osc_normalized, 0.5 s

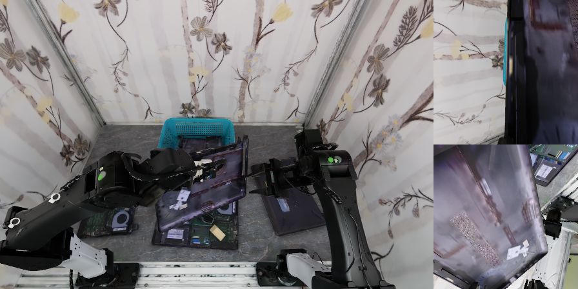R 179 -170 335, 17 76 -63, -94 -6 -33, 41. L 213 40 411, 82 -17 -54, -56 -3 -83, 2. Camera -131 -60 885, 64 -1 -77, 0 -100 1

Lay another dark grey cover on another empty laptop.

[-0.001, 0.003, 0.001, -0.001, -0.006, -0.007, 0.11, -0.167, -0.018, 0.016, 0.464, -0.157, -0.303, 1.00]
